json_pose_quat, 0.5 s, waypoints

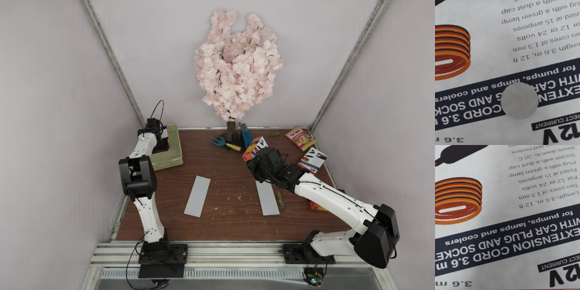R 315 -76 213, 65 30 -69, -49 -53 -69, 39. L 497 397 108, 38 14 -91, 28 -96 -3, 39. Camera -120 59 887, 64 2 -77, 0 -100 -2
{"right": {"position": [0.315, -0.076, 0.213], "rotation": [0.298, -0.837, 0.382, -0.255], "gripper": 0.039}, "left": {"position": [0.497, 0.397, 0.108], "rotation": [0.044, -0.969, -0.134, -0.203], "gripper": 0.039}}

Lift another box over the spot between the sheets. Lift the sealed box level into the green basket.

{"right": {"gripper": 0.036}, "left": {"position": [0.510, 0.396, 0.056], "rotation": [0.030, -0.968, -0.132, -0.213], "gripper": 0.037}}
